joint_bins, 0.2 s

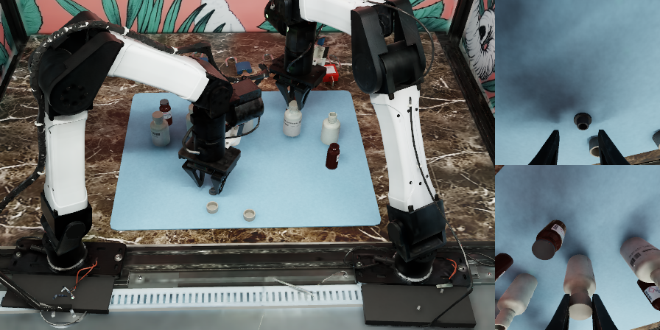R joints 28 122 106 -74 0 59, 361 -105 87, -2 0 -100, -51 -86 1, 22. L joints -54 102 63 -53 0 -31, 170 64 31, -3 4 -100, -41 -91 -2, 38. Camera -576 -33 862, 69 2 -72, 3 -100 0

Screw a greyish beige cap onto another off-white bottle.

128 128 128 128 128 128 0 128 130 126 131 128 128 104
